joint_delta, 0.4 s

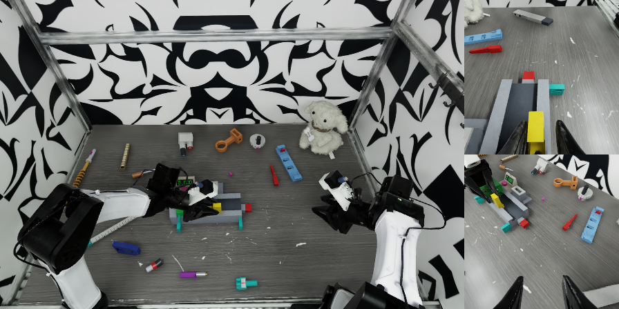R joints -31 62 49 -60 -52 -69, 243 -292 196, 56 58 -59, 73 -68 1, 40. L joints -27 103 50 8 47 39, 298 5 89, 5 -86 -50, -100 -5 -3, 28. Camera -130 -47 861, 64 -1 -77, -1 -100 0

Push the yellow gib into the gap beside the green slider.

R500500500500500500499 L497511505511511506501
